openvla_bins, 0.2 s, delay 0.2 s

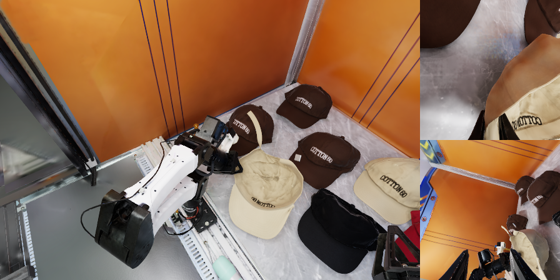R 328 178 418, 11 -81 58, 27 59 76, 45. L 91 97 756, 67 37 65, 72 -9 -69, 16. Camera 700, 0 -64 -77

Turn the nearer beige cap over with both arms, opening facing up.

128 128 128 128 128 128 128 127 128 127 128 128 129 128
